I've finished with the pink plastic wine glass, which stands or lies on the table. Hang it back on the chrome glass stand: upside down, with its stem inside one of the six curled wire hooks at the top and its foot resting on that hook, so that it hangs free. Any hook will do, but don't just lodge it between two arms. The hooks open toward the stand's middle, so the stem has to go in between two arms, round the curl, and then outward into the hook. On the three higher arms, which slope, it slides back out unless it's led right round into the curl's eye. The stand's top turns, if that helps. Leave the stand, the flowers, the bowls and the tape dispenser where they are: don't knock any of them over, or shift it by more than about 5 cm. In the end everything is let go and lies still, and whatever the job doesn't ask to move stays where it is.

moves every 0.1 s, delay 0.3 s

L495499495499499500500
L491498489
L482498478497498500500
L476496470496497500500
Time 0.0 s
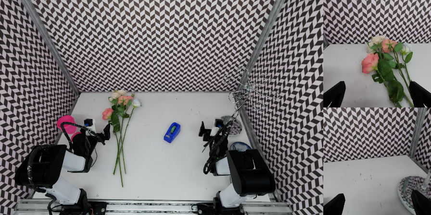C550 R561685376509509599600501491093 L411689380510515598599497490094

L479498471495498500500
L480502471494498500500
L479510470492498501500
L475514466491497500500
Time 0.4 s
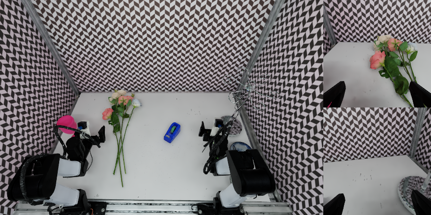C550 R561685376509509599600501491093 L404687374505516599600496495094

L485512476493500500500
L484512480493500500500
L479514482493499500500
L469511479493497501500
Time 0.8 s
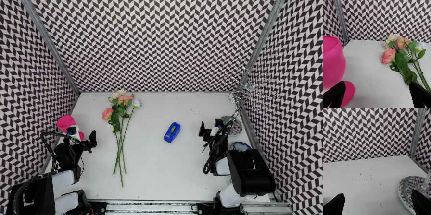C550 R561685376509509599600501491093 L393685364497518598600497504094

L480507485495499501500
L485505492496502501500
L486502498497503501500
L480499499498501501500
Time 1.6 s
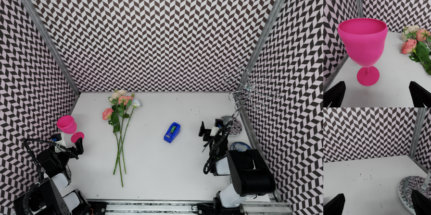C550 R561685376509509599600501491093 L377690357488527596599496513094

L492494502
L491496502
L491496502500501502500
L491495503
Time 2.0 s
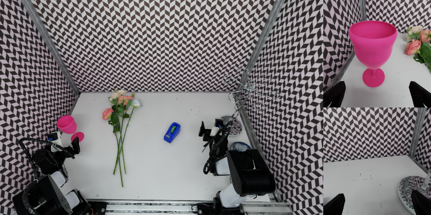C550 R561685376509509599600501491093 L374689357488527595599497514094

L493494503
L495494503
L497493503501502502500
L498492503501502502500
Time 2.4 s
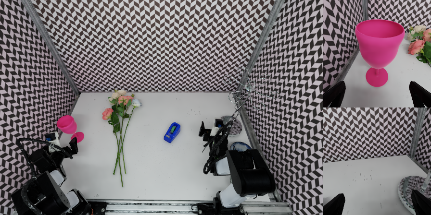C550 R561685376509509599600501491093 L371690357487528595599497514094

L498493503
L499495502
hold
hold
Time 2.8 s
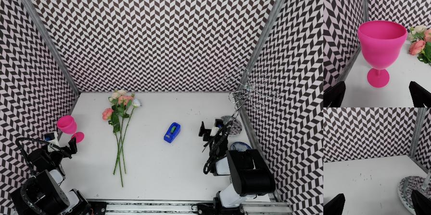C550 R561685376509509599600501491093 L370688357487527595599498514094

hold
hold
hold
L497498505500497501500
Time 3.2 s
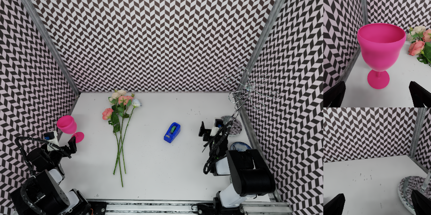C550 R561685376509509599600501491093 L371688357488528595599498513094

L494498509500495501500
L495498522500496501500
L497499531
L497498526
L495497523503497501500
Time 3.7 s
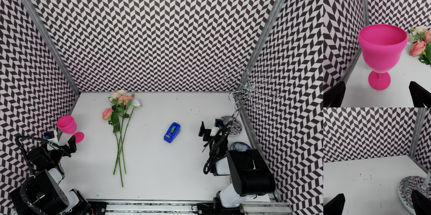C550 R561685376509509599600501491093 L370688360487528595599500514094

L493498520503497501500
L493500522503497501500
L495499520503498501500
L496497517503498501500
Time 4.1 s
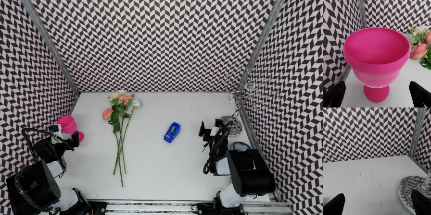C550 R561685376509509599600501491093 L371689367488530595599500512094

L497497514503498501500
L498498512503498500500
L498499511502498500500
L498500510
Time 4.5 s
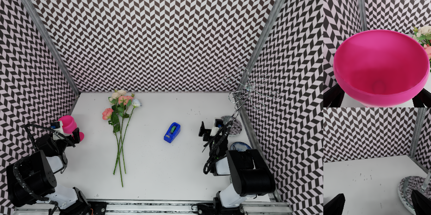C550 R561685376509509599600501491093 L369690373488529595599501512094

L498499511
L499500508
L499500505
L499500503
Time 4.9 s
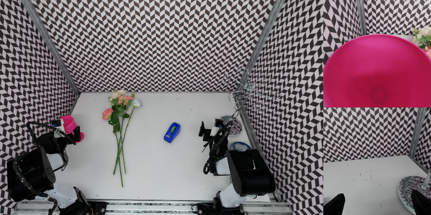C550 R561685376509509599600501491093 L369690376489529595599501512094

L499499502
L500499502
L500500502
hold
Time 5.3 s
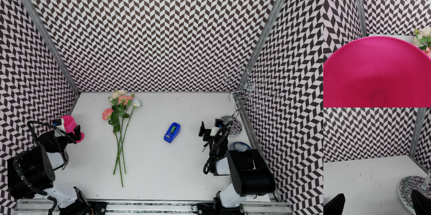C550 R561685376509509599600501491093 L369691377488528595599501512094

hold
hold
hold
hold
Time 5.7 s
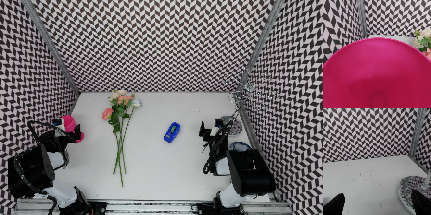C550 R561685376509509599600501491093 L369690377487527595599501513094

L501502499
L501502499
L501502499
L501502499
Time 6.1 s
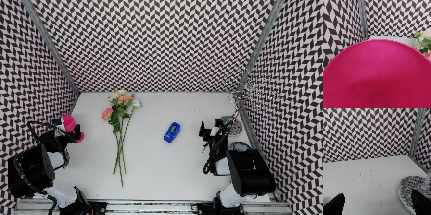C550 R561685376509509599600501491093 L369690377487527595599500514094

L501502499
hold
hold
L501502499
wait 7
L500500500500501500478
L500500500500501500478
L499500500500500500488
L499500500500500500495
L500500500500500500495
L499500500500500500495
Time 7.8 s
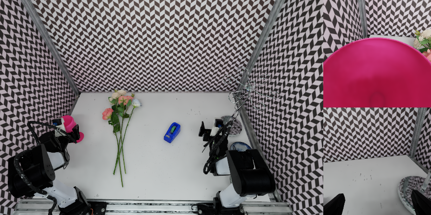C550 R561685376509509599600501491093 L369690377487527595599500514078

R498500500500499501500 L499493501500500500505
R496500499499497503500 L499485501
R492500498499494506500 L502471501500501500500
R487499496498491509500 L505457501502502502500
R485498496499491510500 L506451502504503503500
R483498494498489512500 L515452503506506507500
R481501493496488514500 L526459503506509510500
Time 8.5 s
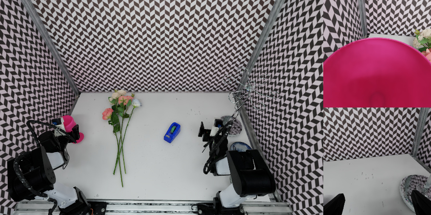C550 R559685376505511599600504495093 L370687377487529595599500514078

R481501493495488513500 L528466503506510511500
R481500492495487514500 L532466502509512514500
R480502491494487515500 L535467501511513516500
R484502493495489512500 L530473501510511514500
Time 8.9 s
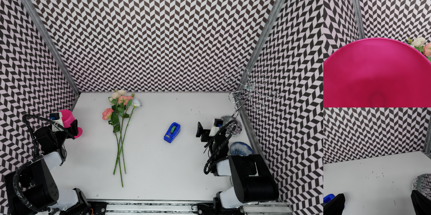C550 R555684375495511599599513504093 L374677377490524597600504509078

R483501492495489513500 L534473500512512515500
R482500492495488513500 L536471500514513517500
R486498493496491511500 L530473499513511515500
R485497492496490511500 L533470499515512516500
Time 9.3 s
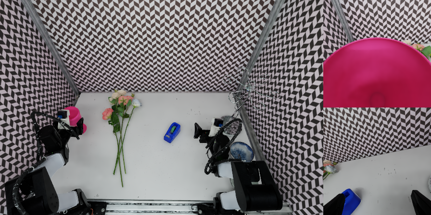C550 R549684373481514597595527515093 L385671378500518598599516497078

R484495492495489513500 L535469498517512518500
R487496493496491510500 L529473498514510514500
R486494493496490511500 L534473497516511515500
R484493493496489512500 L536471496517512517500
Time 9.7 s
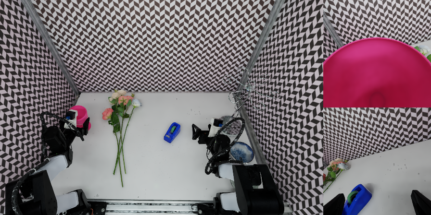C550 R545683371472515595591536521093 L394669378510512599595527487078

R487493494497491510500 L528474496515509514500
R486490494497490511500 L533473495516511515500
R484487493496489512500 L535473494518511516500
R487487495498491509500 L528477494515509513500
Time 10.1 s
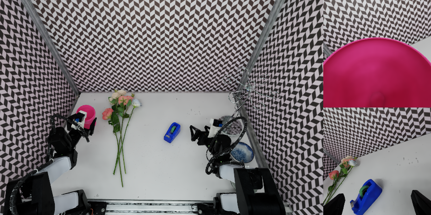C550 R541683369462516591584546527093 L405666378521505598589540479078

R486485494497490510500 L534477494516511514500
R485486494496489511500 L535478494517511515500
R488487495497491509500 L528481495515509512500
R487486494497490510500 L533484494515511513500
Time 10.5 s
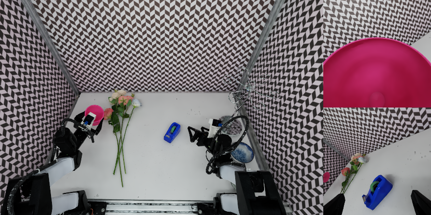C550 R537682366452516586577555532093 L415662377532498595581553474078

R485485492496489511500 L535484493516511514500
R488485494497491509500 L528486494514509511500
R487483493497491510500 L534485493515510512500
R485483492496489510500 L535484493517511513500
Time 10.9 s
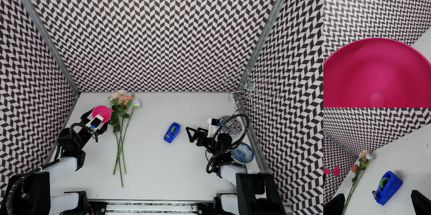C550 R533680364442515580567565536093 L426659375544492590570566472078

R488485494497491509500 L528485494514508511500
R486483492497490509500 L532483494516510512500
R485482490496489510500 L535479494519510513500
R487483492497490508500 L530480495517509510500
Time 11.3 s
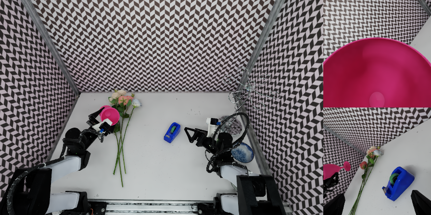C550 R530678362435514574558572538093 L437660373556490582558576470078

R487482491497489509500 L533480494518510510500
R485482490495488510500 L535479494519511511500
R487484491496490508500 L528479496517508509500
R487481490496489508500 L534480494518510510500
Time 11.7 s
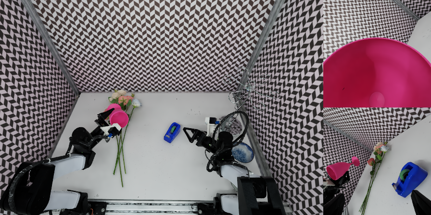C550 R527675360428511568549578539093 L447659371565488575546584473078

R485480488496488509500 L536482493520510511500
R487482490497490508500 L530484495517509508500
R486482489496489508500 L533485494518510509500
R486478488496488509500 L535485493519511509500
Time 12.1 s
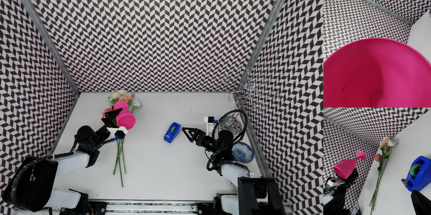C550 R524673357422509561539584537093 L457657369574487566534592480078

R488479490498489507500 L529484495517508507500
R487477489497488507500 L534486492518510508500
R486476487497487508500 L536488491519510509500
R487478489498489507500 L531488494516509507500
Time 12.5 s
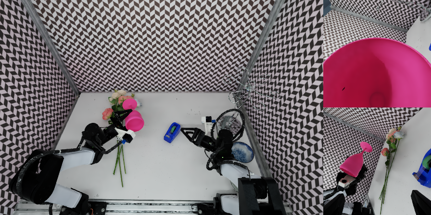C550 R520671354416507553528590534093 L468657367583487555523596488078

R487478487497489507500 L534491493517510508500
R488478487497488507500 L533494494516510508500
R489478489498490506500 L530495495514509507500
R490478489499490505500 L529496493513508507500
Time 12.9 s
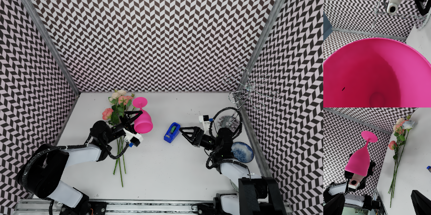C550 R518668352411504546520593531093 L477656364588486545516599499078

R491480490499491504500 L524496494512507506500
R492481491499492504500 L522496496511506505500
R493481492500493503500 L520496497510506504500
R494483492501494503500 L516496498508505504500
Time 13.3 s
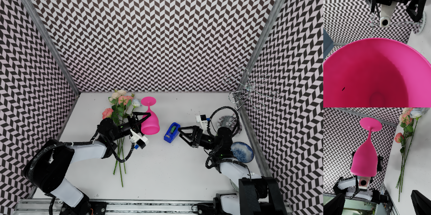C550 R515665349407501538512596527093 L486656362593488535509599510078

R496484494502495502500 L512495498506504502500
R496485495502495502500 L511494499505503502500
R496485495502496502500 L511496499505503501500
R496485495503496502500 L512496499505503501500
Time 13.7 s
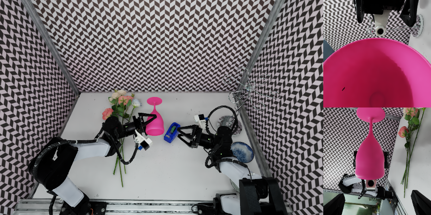C550 R513662347405500533508597523093 L492657361595490528505598518078

R496486495503496502500 L512496498505504501500
R496486495503496502500 L511494499505503501500
R497487497503497501500 L508492499504502501500
R497488498503497501500 L505493500503502500500
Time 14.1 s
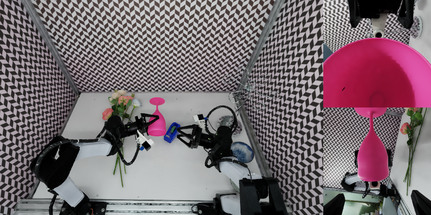C550 R512661346405499530506598521093 L494658360596491526503598521078

R498489499504498500500 L504493500
R498490499504498500500 L503492501
R498491499504498500500 L503492501
R498491499503499500500 L502494501
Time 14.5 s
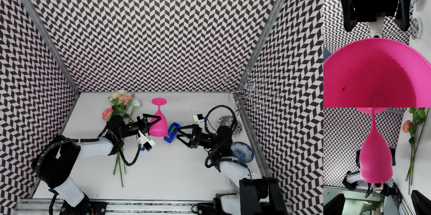C550 R512660345404498528505598521093 L495658360597492524502597522078

R499493499503499500500 L502498500
R499495499 L501500500
hold
hold
